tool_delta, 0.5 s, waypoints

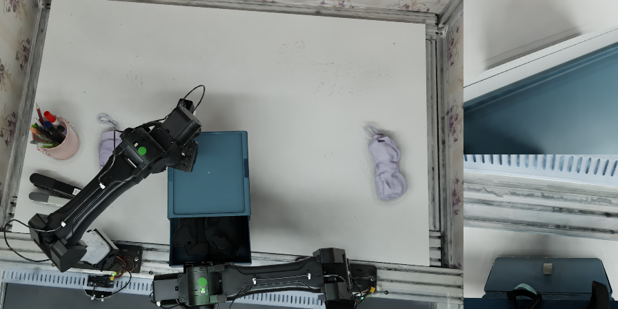R -45 1263 59, 2 98 19, -100 2 -2, 56. L -107 1219 329, 23 94 24, 94 -15 -31, 4. Camera 1455, 0 97 26, 100 0 0

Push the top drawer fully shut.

R420505518499470499499 L497499520503494500499
